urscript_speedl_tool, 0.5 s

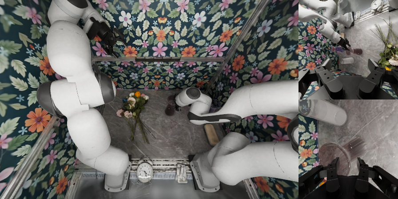R 209 707 495, -6 90 42, 10 43 -90, 42. L -158 312 583, 64 70 -30, -74 68 0, 85. Camera 916, 0 79 61, 100 0 0

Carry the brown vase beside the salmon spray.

speedl(in_tool([-0.001, 0.000, 0.001, 0.00, 0.00, 0.00]), a=5) # right
rq_move(140) # right
speedl(in_tool([0.000, 0.000, 0.000, 0.00, 0.00, 0.00]), a=5) # left
rq_move(0) # left
